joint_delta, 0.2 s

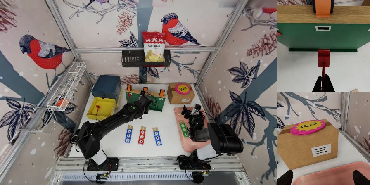R joints -4 89 11 70 8 6, 362 -353 127, 97 -20 -15, -22 -97 -10, 96. L joints -47 92 76 -33 -23 -26, 340 34 201, 68 -16 -71, -22 -98 1, 5. Camera -116 61 899, 64 0 -77, -1 -100 -1

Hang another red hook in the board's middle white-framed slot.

L513522532455525510495
